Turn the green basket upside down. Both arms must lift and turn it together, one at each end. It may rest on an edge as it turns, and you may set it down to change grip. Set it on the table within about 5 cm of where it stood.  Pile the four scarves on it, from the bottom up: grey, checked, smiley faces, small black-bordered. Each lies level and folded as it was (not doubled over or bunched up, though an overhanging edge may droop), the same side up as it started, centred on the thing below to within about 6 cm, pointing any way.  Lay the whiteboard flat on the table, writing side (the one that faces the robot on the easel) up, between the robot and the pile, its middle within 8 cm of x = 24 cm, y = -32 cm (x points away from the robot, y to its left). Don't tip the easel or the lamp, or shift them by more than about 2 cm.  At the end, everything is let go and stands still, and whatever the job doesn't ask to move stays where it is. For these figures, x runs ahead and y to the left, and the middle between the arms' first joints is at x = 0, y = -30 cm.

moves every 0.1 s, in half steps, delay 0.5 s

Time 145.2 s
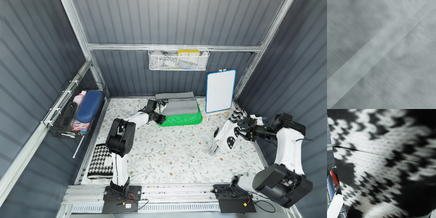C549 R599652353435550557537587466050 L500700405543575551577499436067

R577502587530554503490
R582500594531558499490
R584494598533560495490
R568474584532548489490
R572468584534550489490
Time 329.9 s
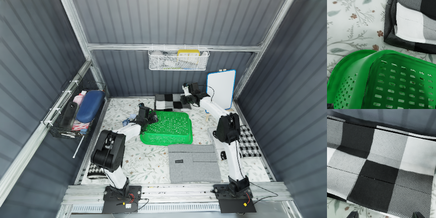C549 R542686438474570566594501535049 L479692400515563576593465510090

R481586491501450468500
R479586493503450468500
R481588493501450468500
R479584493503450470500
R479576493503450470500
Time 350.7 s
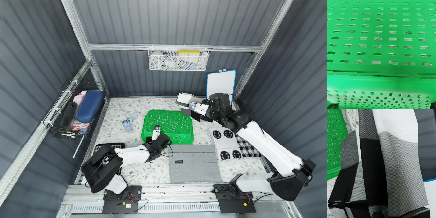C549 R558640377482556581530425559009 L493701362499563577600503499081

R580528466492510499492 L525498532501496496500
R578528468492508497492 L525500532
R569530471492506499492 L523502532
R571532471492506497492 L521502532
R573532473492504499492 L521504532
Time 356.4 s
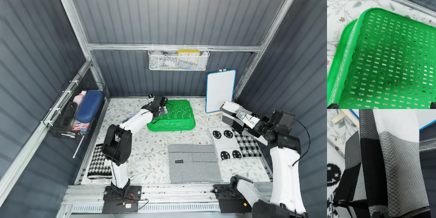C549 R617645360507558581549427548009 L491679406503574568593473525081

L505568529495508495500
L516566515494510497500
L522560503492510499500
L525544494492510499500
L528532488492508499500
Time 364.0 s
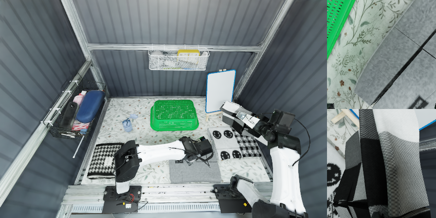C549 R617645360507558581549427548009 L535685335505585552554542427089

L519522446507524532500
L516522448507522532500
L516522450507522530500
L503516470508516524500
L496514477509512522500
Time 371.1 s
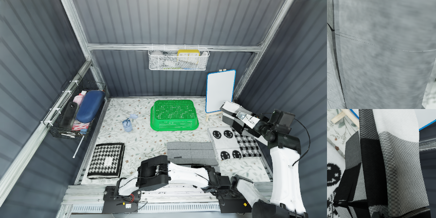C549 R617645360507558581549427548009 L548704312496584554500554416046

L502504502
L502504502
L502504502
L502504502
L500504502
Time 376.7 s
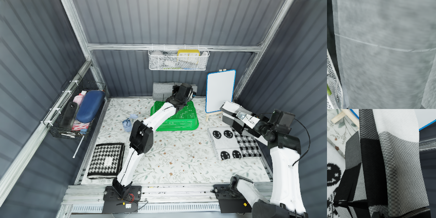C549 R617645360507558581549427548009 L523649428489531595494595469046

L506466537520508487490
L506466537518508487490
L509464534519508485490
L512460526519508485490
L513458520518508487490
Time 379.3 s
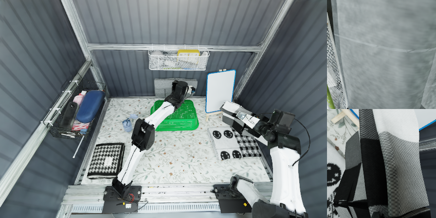C549 R617645360507558581549427548009 L524653438495523597499597477046

L491502405467498501490
L487528401459496502490
L486544409459496506490
L487558405454498507490
L487564401450500506490
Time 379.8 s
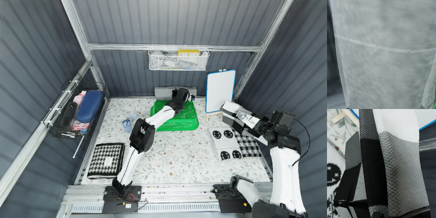C549 R617645360507558581549427548009 L525661430496533594500594467046

L486552409455500505490
L488548411455500503490
L489542417459500504490
L488534423463500504490
L489536429465500505490
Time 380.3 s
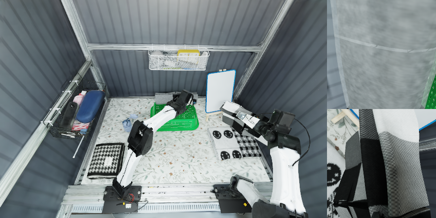C549 R617645360507558581549427548009 L526665418496550586502587450046

L488538435467502507490
L489538442468502507490
L490538446470502507490
L490540448472502510490
L489542452474502512482
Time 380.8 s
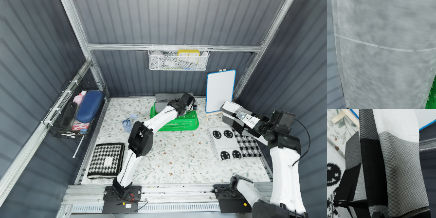C549 R617645360507558581549427548009 L526674408497568574505574433046

L485554451473504514491
L500500500500500500482
L500500500500500500485
L498502498498500502487
L492518485493500507493
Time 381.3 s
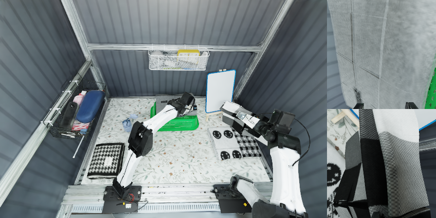C549 R617645360507558581549427548009 L527674405500572569508569428027

L487534478488500512500
L484542475486500514500
L484544473483502516500
L482544475483500516500
L481540477486500514500
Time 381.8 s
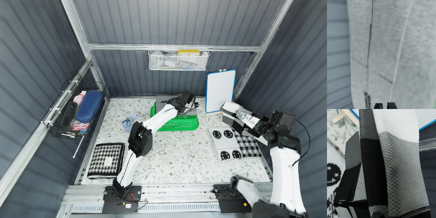C549 R617645360507558581549427548009 L529669408504568573512572432001

L485532481488500510500
L490522488493500507500
L495504495
hold
L500496500
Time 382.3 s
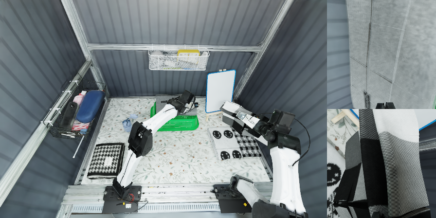C549 R617645360507558581549427548009 L528671407503570571511571430000

L500494500
L491478478500496500500
R500500500500502498493 L485460455500494500500
L479448440500492500500
R500496500 L462448433503482496540
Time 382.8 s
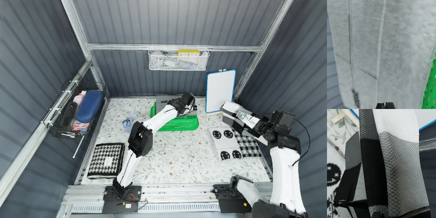C549 R617645360507558581549427548009 L527675405500573569508568427000

R496494499502504498493 L443458436505470495540
R492492499 L432478447503464496540
R486486500504504499493 L429494450500462498533
R484482497505506497493 L429502448500460498525
R482478497507506497493 L428504442500462498509
R478472497509506495493 L427500440502462498500
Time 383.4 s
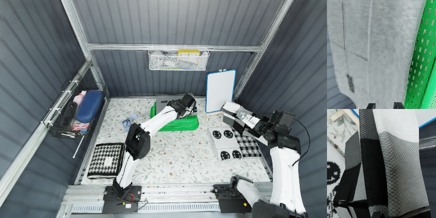C549 R618645360508558581549427547009 L523671396496574567511567427027

R476466498509508495493 L426500442503460496500
R474462500511508494493 L424502441505460497500
R486464500511510498493 L446498459505470497500
R484458497513510496493 L446502457504472499500
R478450499515508494493 L444504457504470499500
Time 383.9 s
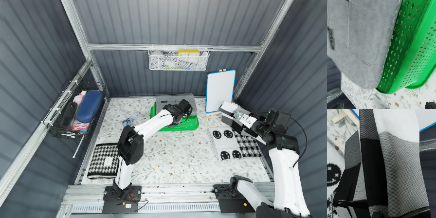C549 R614644360510557581546425547009 L509674385480576562528565430072

R464442500517506493493 L430512444502466500500
R457440503519504493493 L424514441500464500500
R457442505519504495492 L422514443502462500500
R458444508519506495493 L422514445502462502500
R458446512519506495493 L420516445502462502500
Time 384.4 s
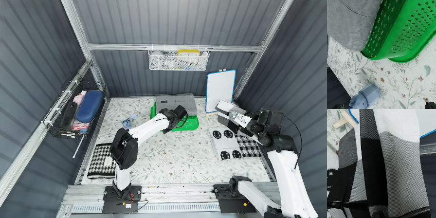C549 R607642360511556582542422547009 L497678375469576556543564437072

R453448515519504497493 L417518446501460504500
R453448517521502497493 L417516448501462504500
R450450520522502500493 L417516448501462504500
R446450522522500500493 L417516448499462504500
R448450524522500501493 L421514449499462504500
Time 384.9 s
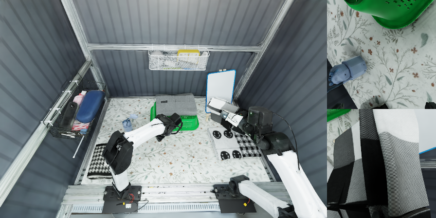C549 R594636361507550586534417545009 L485684364458578547555563445072

R443452525522498503493 L421516449497462504500
R441452527522496503493 L422520445497462506500
R443454525522496503493 L426518446495466505500
R439456527520494503493 L428520444493466503500
R437456528520492501492 L428520442493466503500
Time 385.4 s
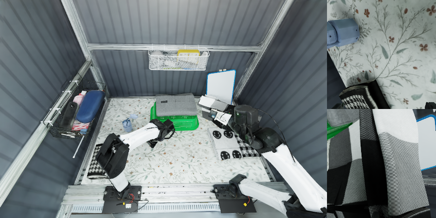C549 R580633364501545589525414543009 L470689354447577535566563459072

R441456529520492501493 L432518445494468501500
R440458531520490501493 L432518443493466503500
R440458533520490501493 L432520441491466503500
R442456533520490501493 L434520441491468503500
R440456535520488503493 L435520439492468501500
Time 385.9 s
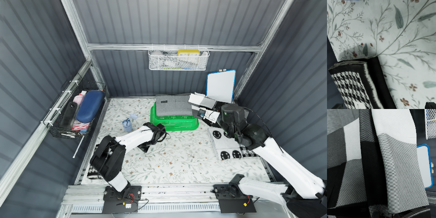C549 R568632367495541591521411541009 L458694347440576523571565473072

R440458535518486503493 L435520439494468501500
R436458536518484503493 L433522439494468501500
R426460543518480503493 L456516457494478501500
R419462550520476503493 L479506476496490499500
R435462538517480505493 L497498491
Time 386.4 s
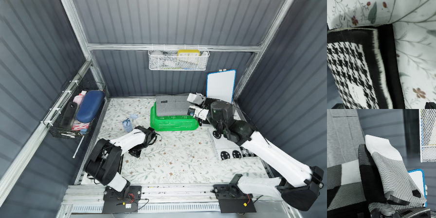C549 R556632373488536592515409538009 L444699336435576507574565487072

R439460543517480505493 L499498492
R439456551519480505493 L500498490
R450452545519484505493 L498498488494500499500
R449460553517482505493 L498498489494500499500
R450462559517480505493 L498496489494500501500
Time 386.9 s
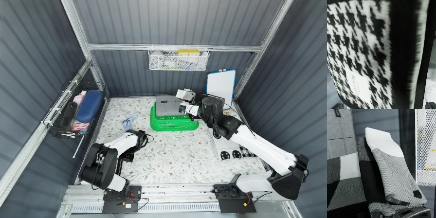C549 R543632381478533592509407535009 L434702329434575495575566498072

R460458550517484507493 L497498491494500501500
R459462556517482505493 L497498493
R456464562517480505492 L499498496
R464458551517484507493
R468462560519484507493
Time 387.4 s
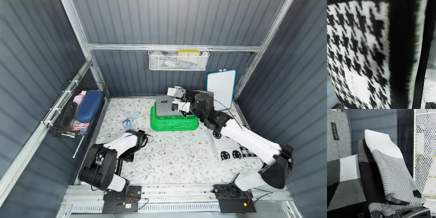C549 R533633389467530590503406533009 L435702329435576496576565498072

R469468566517480505493
R475460555517484507493
R480466564519484507493
R481470566517484505493
R483464558517486507493
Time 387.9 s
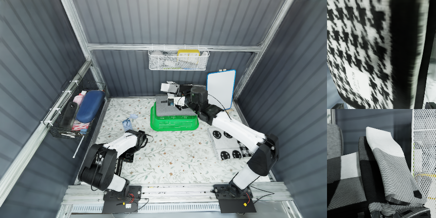C549 R526634401459528587500405530009 L434702327435575494576565497072

R487470567517488505493
R493476570517488505493
R491470557517488507492
R495474558517490507493
R496474552515490504493
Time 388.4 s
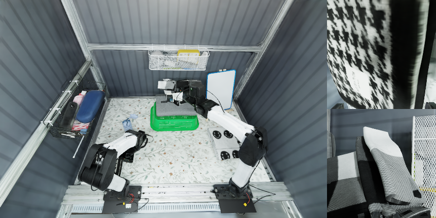C549 R522636413452525584498404527009 L434702327435575494576565497072

R494468548517490505493
R497468544515492504493
R498472538514494504493
R496472536514494504493
R496476528512494504493
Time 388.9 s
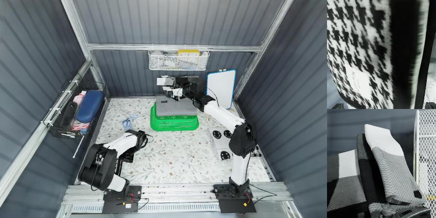C549 R522639425447523582497403525009 L434702327435575494576565497072

R496478524512496504493
R499478520510496504493
R500476522512496504493
R501474520512498504493
R503474519510498504493
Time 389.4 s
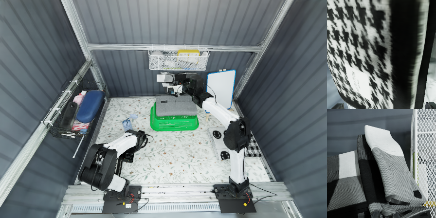C549 R522638433444519581497402521009 L434702327435575494576565497072

R501476518510500504493
R500474514510500504493
R500476510510500504493
R501478508508500503493
R501478508508500501493
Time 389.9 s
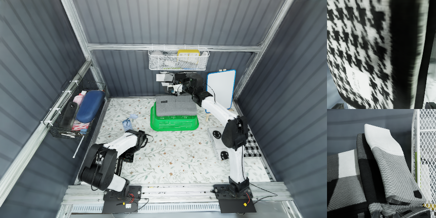C549 R522639436443519580497402520009 L434702327435575494576565497072

R501478508508500501493
R501478508508500503493
R501484506506500503493
R501488504
R500490502
R498492500
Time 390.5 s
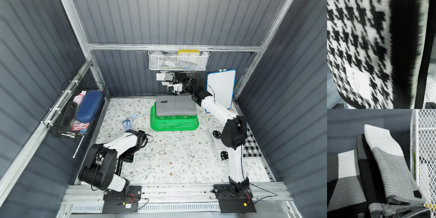C549 R522639437443517580497402519009 L434702327435575494576565497072

R498494500
R498494500
hold
hold
hold
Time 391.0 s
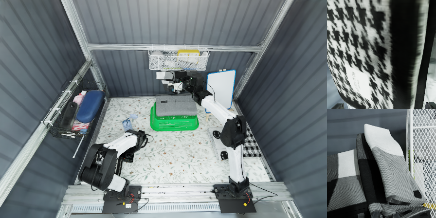C549 R523637438443515581498402517009 L434702327435575494576565497072

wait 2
R501508496
R501516492496500501493
R501534482488500500493
R502554472482500499493
R504560460476500500493
R508546449475502502493
R508518438479502505493
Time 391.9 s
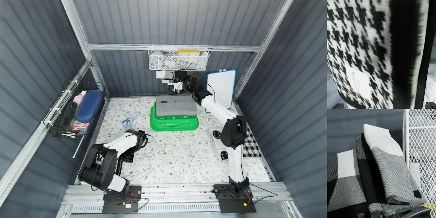C549 R522636438443514581499401516009 L434702327435575494576565497072

R507518430477502504493
R501536429473502502493
R497552429469502501493
R497562429465502501493
R497566431464500498493
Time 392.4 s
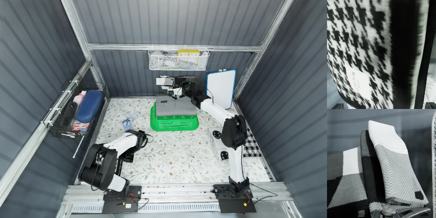C549 R524648435443523579497404526009 L434702327435575494576565497072

R500566439466500499493
R501564441466502497493
R503568444466502495493
R503568446466500495493
R503570446467500493493
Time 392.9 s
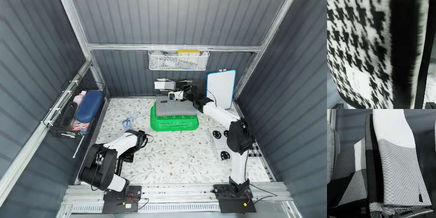C549 R524651426443528577499406533009 L434702327435575494576565497072

R503570446465500492493
R502568450467500493493
R502568450467500493493
R502572448467500493493
R502572448467500491493
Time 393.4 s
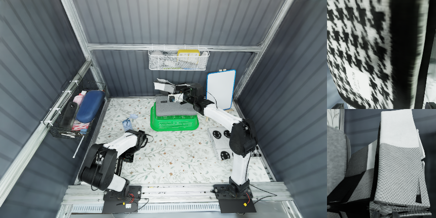C549 R523652423443530576501407537009 L434702327435575494576565497072

R504570452469500491493
R503568456469500491493
R505568458469500491493
R504568460469500491493
R504566460471500491493
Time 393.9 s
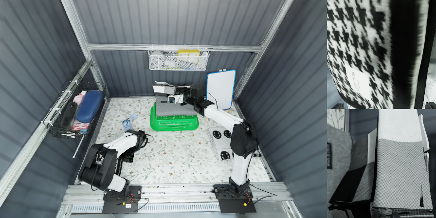C549 R523653420442532575501408539009 L434702327435575494576565497072

R504564464473500492493
R504560472475500492493
R507556483477502492493
R508550489481502491493
R507544491485502492493
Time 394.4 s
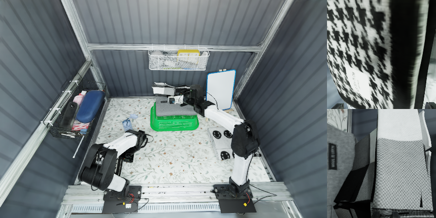C549 R523654418442534574500409542009 L434702327435575494576565497072

R507534495489500494493
R501502506
R496478515510500504493
R496474515512500504493
R496474515512500504493
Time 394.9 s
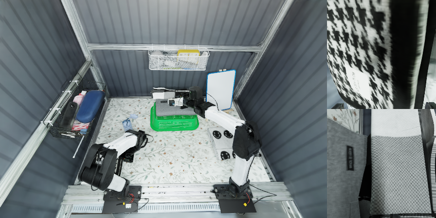C549 R523659414443541571499413550009 L434702327435575494576565497072

R496476514512500504493
R496478512510500504493
R499484508506500501493
R499490504
hold
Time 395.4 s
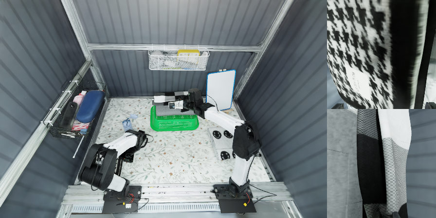C549 R524664413444547569497416555009 L434702327435575494576565497072

hold
R500504498
R500504498
hold
R502504498
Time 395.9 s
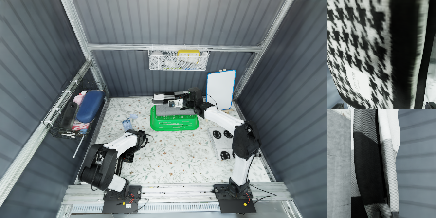C549 R523661414444543570498414551009 L434702327435575494576565497072

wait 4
R501496506502498500493
R502488512506496499493
R502474527512496500493
R500460536518494501493
R503452543520494501493
R507448546522494501493
R507444546522496503493
R503442543522496503493
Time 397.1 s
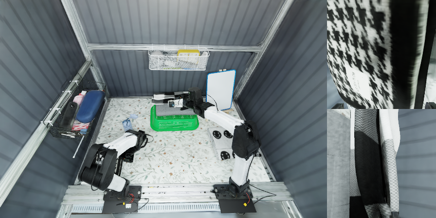C549 R523661415444543571496413550009 L434702327435575494576565497072

R503440543524498504493
R503434543524498502493
R501428543526498504493
R501422543528498504493
R501430543526498504493
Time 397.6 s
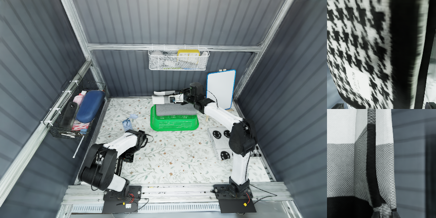C549 R524653424442535574496409541009 L434702327435575494576565497072

R503438547526498504493
R500454551521498505493
R499466546515496504493
R499472532512496504493
R500476526510498504493
